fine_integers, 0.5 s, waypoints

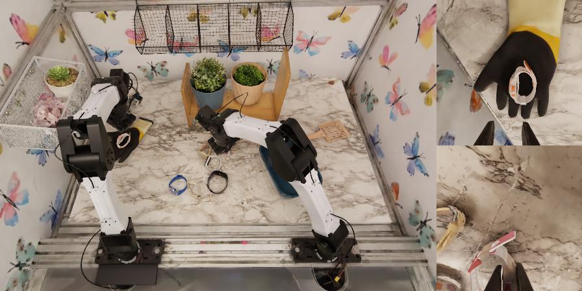R 382 -4 34, 33 -9 -94, 49 -83 26, 11. L 409 387 125, 12 34 -93, -45 -82 -36, 25. Camera -178 9 883, 55 2 -83, 0 -100 -2
38203,-383,3437,28028,8188,4441,1137,40925,38729,12503,-26934,6752,-568,2496

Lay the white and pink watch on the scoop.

38286,-252,7855,28074,8164,4730,678,40875,38710,12256,-26942,6788,-457,2562
